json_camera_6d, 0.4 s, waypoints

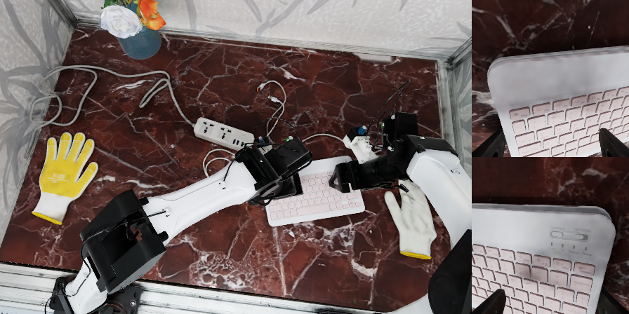R 280 61 762, -28 28 92, 95 -7 31, 80. L 104 83 754, 30 27 91, 94 -25 -24, 80. Camera 777, 0 -30 -96
{"right": {"position": [0.280, 0.061, 0.762], "rotation": [-0.148, -0.959, 0.242, 0.948, -0.068, 0.312], "gripper": 0.080}, "left": {"position": [0.104, 0.083, 0.754], "rotation": [-0.159, -0.931, 0.327, 0.939, -0.245, -0.241], "gripper": 0.080}}

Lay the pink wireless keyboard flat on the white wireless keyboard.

{"right": {"position": [0.290, 0.068, 0.746], "rotation": [-0.167, -0.942, 0.291, 0.942, -0.066, 0.329], "gripper": 0.080}, "left": {"position": [0.086, 0.081, 0.744], "rotation": [-0.156, -0.941, 0.300, 0.951, -0.226, -0.213], "gripper": 0.079}}
